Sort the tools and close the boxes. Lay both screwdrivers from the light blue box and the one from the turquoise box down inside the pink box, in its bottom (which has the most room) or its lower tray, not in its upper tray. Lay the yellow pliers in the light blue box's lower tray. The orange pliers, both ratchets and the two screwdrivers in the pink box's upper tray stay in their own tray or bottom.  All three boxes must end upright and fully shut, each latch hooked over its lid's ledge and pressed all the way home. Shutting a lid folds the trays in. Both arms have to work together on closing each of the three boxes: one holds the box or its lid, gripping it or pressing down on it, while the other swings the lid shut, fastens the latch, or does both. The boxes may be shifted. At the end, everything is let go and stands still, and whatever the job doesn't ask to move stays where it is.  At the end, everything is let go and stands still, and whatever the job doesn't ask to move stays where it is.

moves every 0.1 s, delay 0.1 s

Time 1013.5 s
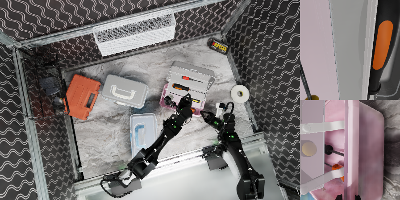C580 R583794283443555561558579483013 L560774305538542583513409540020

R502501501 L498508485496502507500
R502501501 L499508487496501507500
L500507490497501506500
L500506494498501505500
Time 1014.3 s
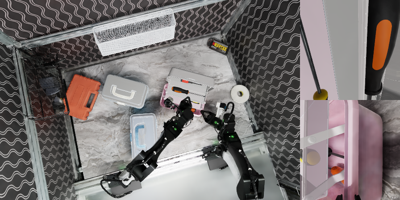C580 R584794284445555563559579483012 L560775301536547581518412544020

R499501498 L501501502
R498501497 L500500503
R498501497 L500500503
R497501497498498501500 L500499504
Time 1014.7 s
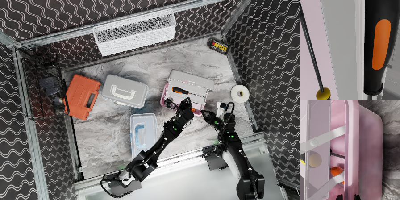C580 R584794285446555563559579483012 L560776300537548580520412544021

R497501496498498501500 L500499504
R497501496498498501500 L499498504
R497501496498498501500 L499498504
R497501496498498501500 L499498504
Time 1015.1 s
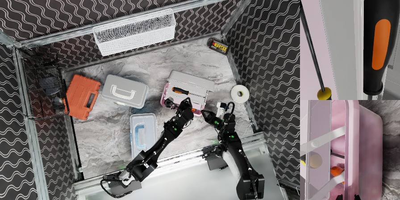C580 R585794285446555563559579483012 L560776300537548579520412544021

R497501497498498501520 L499500501
R497501497498498501520 L499502498
R501494493500498501513 L498504495501499499514
R505485492503498501500 L496507493501499499509
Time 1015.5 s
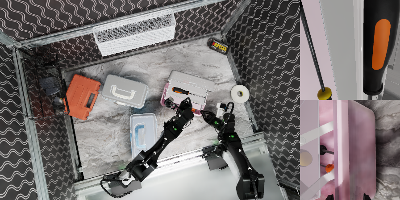C580 R585796283446558561560577479031 L560776300537549579522413544022

R512482484502498501500 L493507485501497497505
R514479479501497501500 L490504477500496494500
R511480480501496501500 L487502467499495493500
R503481483502493502500 L486495465499495491500
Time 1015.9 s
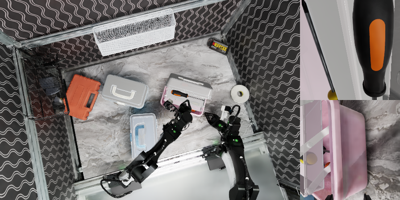C580 R592792279450558564559577476031 L557782294536551578530415542031

R496486488502492502500 L490486475500494489500
R493488494503493502500 L492479482502493487500
R493486500505494502500 L493476487503492485500
R494483505507495501500 L492476487503492485500
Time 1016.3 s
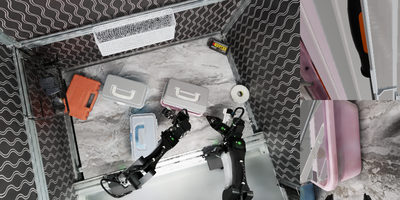C580 R593793274448561559560576474031 L555785285535554576534417543030

R495482507508496501500 L492476490503492484500
R496482508509497501500 L496475495503492484500
R497485508508497501500 L496480495501492485500
R498489506506498501500 L496485494500492486500
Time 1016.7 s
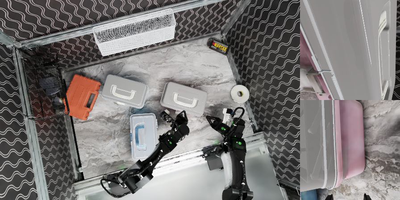C580 R592791274446560559559577477031 L553782281536552578533415542030

R499492505504499500500 L495487492500493487500
R500496503 L494487491500493487500
L495486492500493487500
L495485493500493486500
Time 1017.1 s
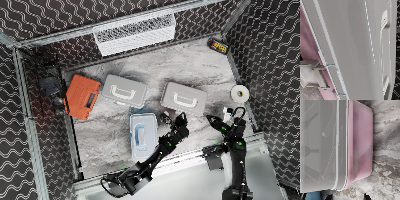C580 R591788276445557561559578481031 L553782278536552578533415542030

L497486496500493486500
L497487498500493486500
L498487500500493487500
L498488500499493487500
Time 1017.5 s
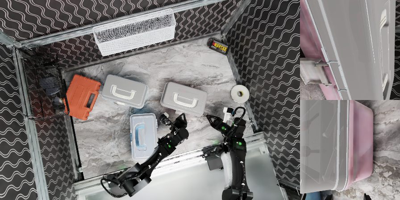C580 R592788276445556561559578482031 L552782277536551578532415541030

L498488500499493487500
L498488500499493487500
L498489500499494488500
L499492500499495490500
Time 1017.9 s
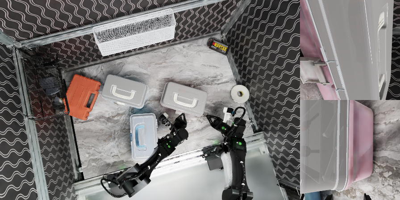C580 R592788276445556561559578482031 L552780277536549579527413542030

L500496501499496493500
L500500500499497495500
L500502500499499498500
L500502500
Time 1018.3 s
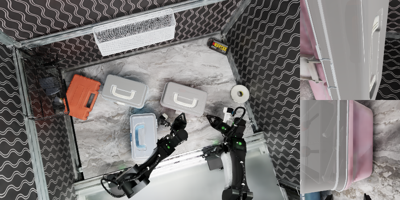C580 R592788276445556561560578482031 L552778277536547581520412542030

L500502500
hold
hold
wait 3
R498495502502498500500 L500502500501501503536
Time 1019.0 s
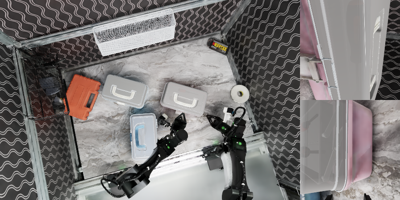C580 R592788276445557562560578481031 L552778277536547581519412543030

R497490504504496499500 L500502500502502505536
R495478508508493497500 L499503500504504511520
R493469512512489495500 L499503500506506515500
R490464514515485493500 L498504500509507520500
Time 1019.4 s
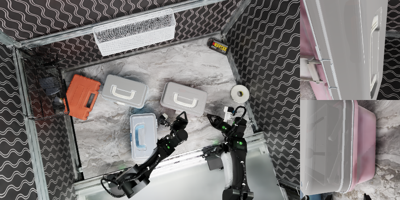C580 R592785278445555562561578485031 L552778277536547581524412540065

R489464515517482491500 L498505500510508523500
R487468515517480489540 L497506501511508525500
R487470515517478487540 L497507501511509526500
R486473516517478486540 L496509501511509527500
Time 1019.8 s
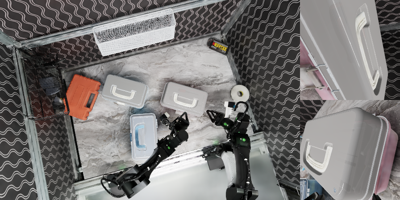C580 R590774283441552561568573504059 L552778277535546582544415529065

R487476516517478486522 L496511501511509527500
R486481515516477486514 L496513501511508528500
R486484515515477486500 L496514501510508528500
R484486515515476487500 L496516501510508529500
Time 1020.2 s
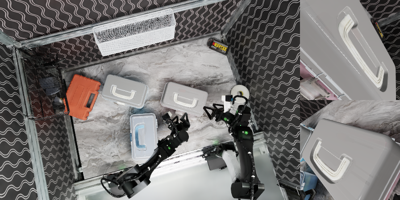C580 R587767289437552557575560528092 L551779277532545583565426516065

R483489515514476487500 L496516501509509528500
R482491514514476488500 L496518501509509528500
R481493514514475489500 L496519501508509528500
R480497514513475490500 L496523500507510529500
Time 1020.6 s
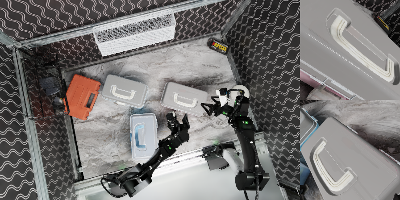C580 R583764296433555549574546550092 L551782277528546584582443503065

R479499514513475490500 L496525499506510529500
R477501514513474491500 L497528499505511528500
R477502514513474491500 L497531498504512528500
R476505514513474492500 L498533498503512527500
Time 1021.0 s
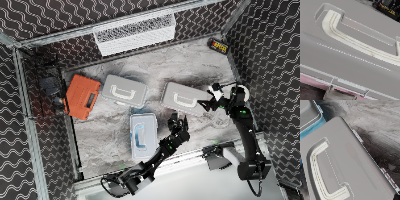C580 R577764303429557540565531570092 L550787277526549583594466491065

R476507513512474492500 L498534497503512526500
R476511509511475494500 L499531497502511522500
R478513506509477495500 L499527498501509518500
R482512501506481497500 L499520498501507513500
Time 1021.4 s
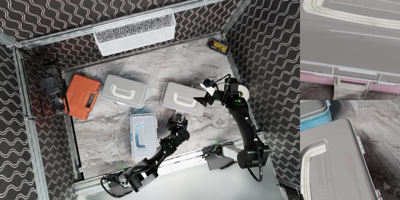C580 R571766309426560531549517585092 L549795276523553581597489480065

R485512498503485498500 L500515499501505509500
R488511496501487499500 L501512499500503506500
R489511495500489499500 L500512499500502504500
R489511494499490500500 L500512499499502504500
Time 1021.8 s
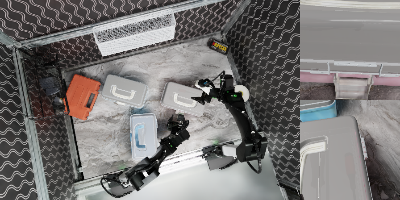C580 R568770311426562524539510592092 L549798276522554581597497475065

R490509494498492500500 L500511499499502503500
R492508493498493501500 L500511499
R492509494497493501500 L500511499
R492510493497493501500 L501511499
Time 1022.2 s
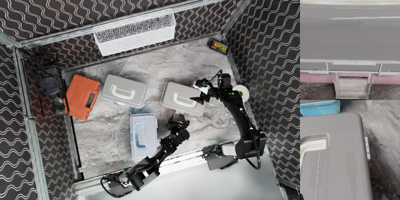C580 R567772311426564521534509594092 L549798276522555581596499474065

R492508493497494501500 L501510498
R493505492497495501500 L500509499
R495502493497496502500 L500504499
R495502494497497502500
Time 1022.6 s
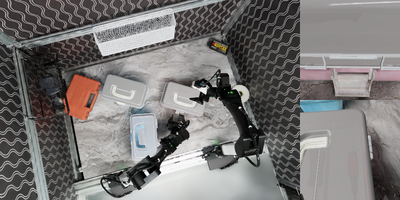C580 R566774311426564518531509595092 L549801275522556580596500473065

R495503494497497502500
R495503494497497502500
R496503494497498502500
R497501495498498502500
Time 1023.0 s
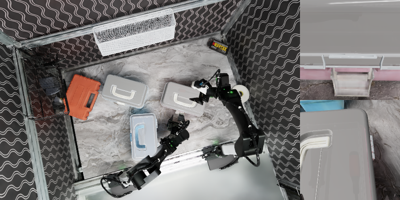C580 R565774310425564516530511595092 L549801275522556580596500473065

R498500497
R499500498
hold
hold
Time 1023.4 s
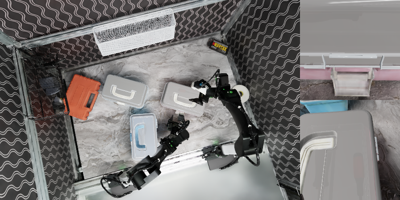C580 R565774309424563515529512595092 L549801275522556580596500473065

hold
R500506500 L501504504
R500512500 L502507509
R500518500 L504511514
R500522500 L507509518
R500521500 L509503524502500498500
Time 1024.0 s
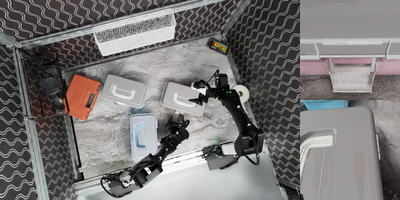C580 R565777309424564514529513595092 L549806276521558578596502472065

R500518501 L511499526503500497500
R500511502 L511497524503500497500
R500506502 L509497520503500497500
R500503502502501500495 L507495514502501498495
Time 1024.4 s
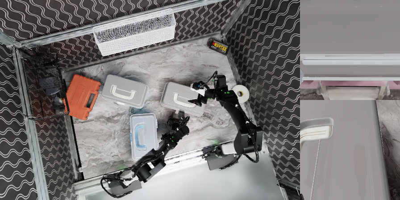C580 R565782309424564514528513595092 L551809281522557579596501473065

R500503500501501500495 L504495510502500498495
R500504500500501500495 L503495507501500499495
R500503499500501500495 L503495507501500499495
R501503499500501499495 L502495507501500499495
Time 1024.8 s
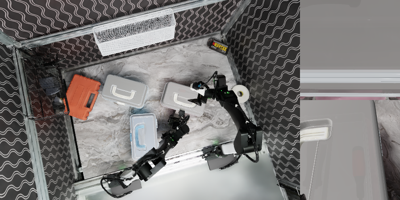C580 R564782309423563515528512595086 L552809282522557579596501472059

R502503499500501499495 L502495507501500499495
R502503500500501498495 L502496506501500499495
R503503500500501498495 L502496506501500499495
R503503500500501498495 L502496505501500499495
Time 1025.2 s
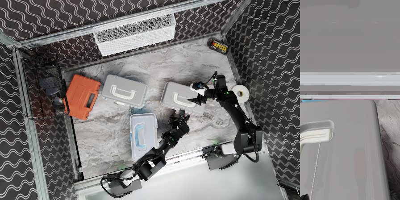C580 R564782309423562515528512595080 L552809283523556579596501472053

R503503498499501498495 L501496504501500499495
R502503497499500498495 L501496503501500499495
R502503497499500498495 L501496502501500499495
R502503496499500498495 L502496502500500499495
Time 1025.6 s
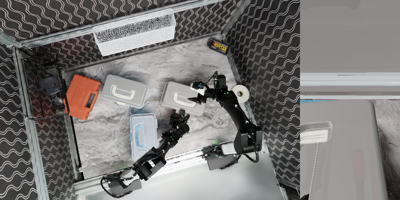C580 R564781310423562516529511595077 L552809284522556580596501472048

R502503496499500498495 L502496501500500498495
R501502496499500499509 L502496501500500498495
R501502496 L500495496498499499509
R500502496 L498493491496499500500
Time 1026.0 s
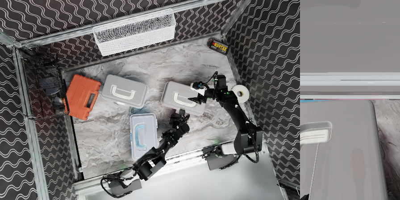C580 R564781310424562517530510595077 L552809284523556579596502472047

R500503497 L495489485494499501500
R500503496 L493485478492499501500
R500503497 L492479475491499502500
R500503497 L492474474492499502500
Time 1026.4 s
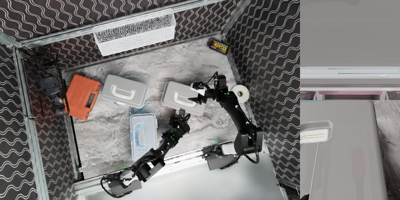C580 R565781310424563518530509595077 L551808281522562575596501471047

R500503497 L493470477493499502500
R500503498 L494467482494498502500
R500503498 L495464488495498502500
R500503498 L497462492496498502500
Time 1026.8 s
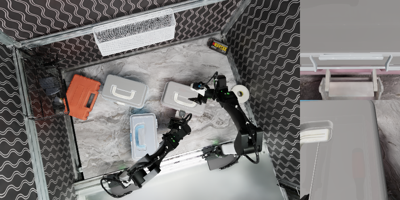C580 R565781310424563517529509595077 L550803276521569569596501471047

R500503498 L498461497497499501500
R500503498 L500459500498499500500
R500503498 L501460504498499500500
R500503498 L502459507499499500500
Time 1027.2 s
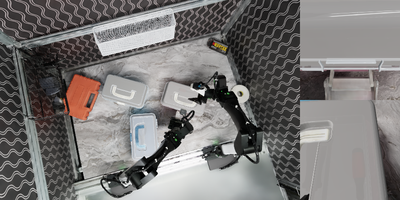C580 R565781310424563517529509595077 L549797275518577561596501471047

R500503499 L502463507
R500503499 L502468509501499499500
R500503499 L501476506499499500500
R500503499 L501481503
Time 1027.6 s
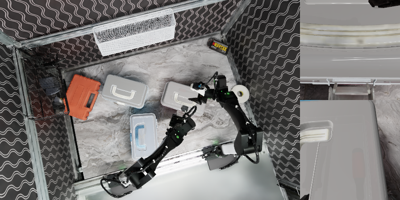C580 R565781310424563517529510595077 L551789278518577561596500472047

R500503499 L500490501497500503500
R500502499 L499498498495501504500
R500502500 L500498500495501504500
R500502500 L500496501495501504500
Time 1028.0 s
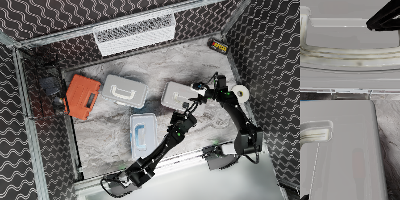C580 R565781310424562517529510595077 L551785281518580558596499473047

R500502500 L501495503496500504500
R500502500 L500495502498500503500
R500502500 L500496501
R500502500 L499498498
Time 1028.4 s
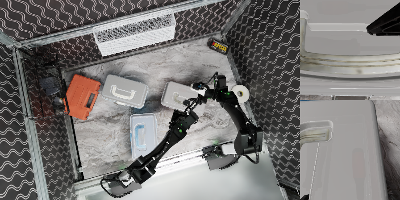C580 R565781310424562517529510595077 L552784282516583554596499473047

R500502500 L499498498
R500502500 L499498498
R500502500 L499498498
R500502500 L499498498
R500502500 L499498498
R500502500 L499498499
R500502500 L499498499
R500502500 L498498499
R500502500 L498498500
R500502500 L498499500
R500502500 L498499500
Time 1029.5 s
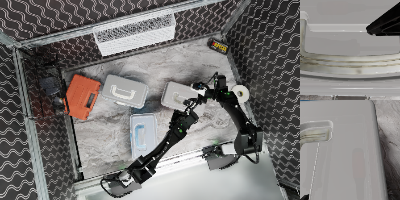C580 R565781310424562517529510595077 L552784282516583554596500472047

R500502500 L498499500
R500502500 L498499500
R500502500 L498499500500500500514
R500502500 L498499500500500500513
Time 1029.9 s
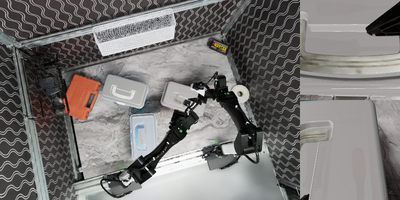C580 R565781310424562517529510595077 L551784282515583554596501472050

R500502500 L500500499499500499508
R500502500 L502500497
R500502500 L502500497
R500502500 L502500497
R500502500 L501504492
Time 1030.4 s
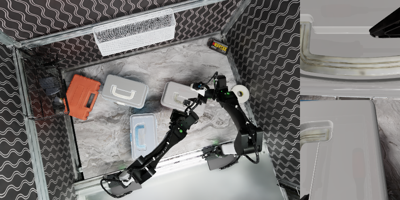C580 R565781310424562517529510595077 L551784282514582555596502473060

R500502500 L499508487
R500502500 L497512484
R500502500 L497514484
R500502500 L500513487
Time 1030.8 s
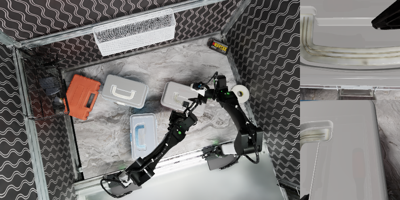C580 R565781310424562517529510595077 L549784280514582555596502473060

R500502500 L500511489
R500502500 L500509492
R500502500 L500509492
R500502500 L499509492
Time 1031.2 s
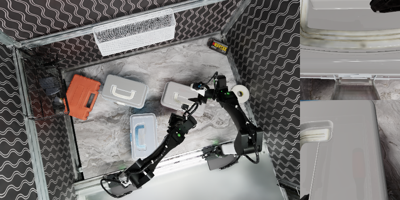C580 R565781310424562517529510595077 L549786276515583554596501472060

R500502500 L499510492
R500502500 L499508494
R500502500 L500506497
R500502500 L500506498
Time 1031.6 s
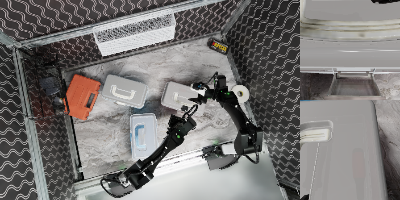C580 R565781310424562517529510595077 L549787275515583554596501472060

R500502500 L499506498
R500502500 L499506498
R500502500 L499505498
R500502500 L500503499
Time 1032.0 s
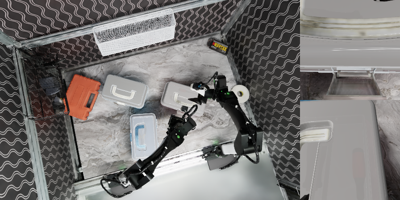C580 R565781310424562517529510595077 L549788275515583554596500472060

R500502500 L500502499
R500502500
R500502500 L499502500
R500502500
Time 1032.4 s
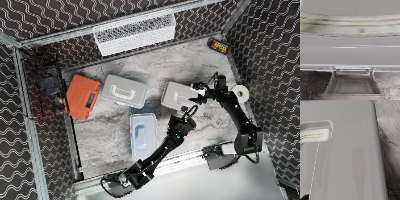C580 R565781310424562517529510595077 L549788274515583554596500473060

R500502500
R500502500
R500502500499500499505 L499501500500500501495
R500502500 L499500500500500501495
R500502500 L499501500500500501490
R500502500 L500501500500500501490
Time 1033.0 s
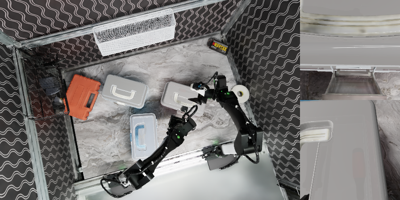C580 R565781310424562517529510595077 L549788274515583554596500473054

R500502500 L500501500500500500490
R500502500 L500501500500500500490
R500502500 L500501500499501500490
R500502500 L500501500500501500490
